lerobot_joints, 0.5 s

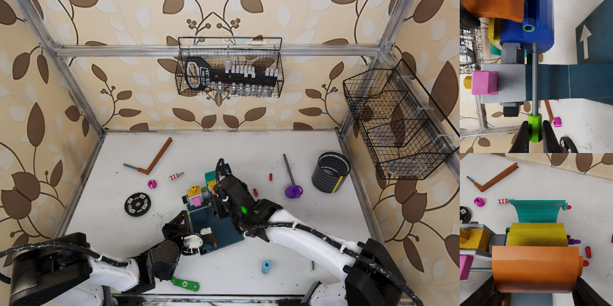R joints 49 80 57 -21 18 20, 294 -44 186, 69 32 -65, 38 -92 -4, 72. L joints -65 87 14 57 -55 73, 250 89 129, 97 -16 -17, -18 -4 -98, 12. Camera -112 -78 901, 63 3 -78, 2 -100 -2
{"right_j1.pos": 48.8, "right_j2.pos": 79.8, "right_j3.pos": 56.7, "right_j4.pos": -20.5, "right_j5.pos": 18.2, "right_j6.pos": 19.7, "right_grip.pos": 78, "left_j1.pos": -65.1, "left_j2.pos": 87.4, "left_j3.pos": 14.1, "left_j4.pos": 57.4, "left_j5.pos": -55.0, "left_j6.pos": 73.2, "left_grip.pos": 13}

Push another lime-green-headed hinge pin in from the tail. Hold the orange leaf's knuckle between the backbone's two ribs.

{"right_j1.pos": 48.6, "right_j2.pos": 81.0, "right_j3.pos": 56.9, "right_j4.pos": -20.7, "right_j5.pos": 18.0, "right_j6.pos": 19.5, "right_grip.pos": 33, "left_j1.pos": -65.1, "left_j2.pos": 87.4, "left_j3.pos": 14.1, "left_j4.pos": 57.4, "left_j5.pos": -55.0, "left_j6.pos": 73.2, "left_grip.pos": 0}
